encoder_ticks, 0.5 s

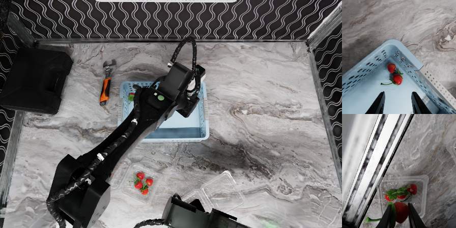R joints 68 88 60 -55 -6 -50, 89 -33 89, -6 17 -98, 88 47 3, 23. L joints -35 131 110 -35 10 3, 461 -48 92, 35 -45 -82, -67 -73 11, 37. Camera 179 29 772, 32 -2 -95, -1 -100 2
2822,3045,2730,1425,1977,1484,23,1651,3539,3300,1654,2164,2079,37

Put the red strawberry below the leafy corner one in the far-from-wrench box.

2819,3113,2683,1509,1983,1466,18,1645,3599,3275,1731,2166,2084,38
